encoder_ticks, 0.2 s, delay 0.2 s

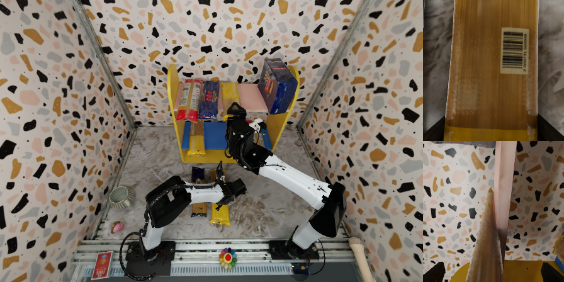R joints 47 94 89 4 50 90, 414 -44 410, 100 -5 -2, -2 -3 -100, 94. L joints -61 112 68 -35 -27 -62, 251 6 15, 48 6 -87, 7 -100 -3, 81. Camera -126 59 880, 65 -2 -76, -1 -100 1
2583,3122,3062,2090,2616,3071,94,1352,3319,2824,1654,1743,1342,81

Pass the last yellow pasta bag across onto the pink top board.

2583,3124,3062,2099,2615,3069,95,1356,3320,2802,1671,1765,1355,40
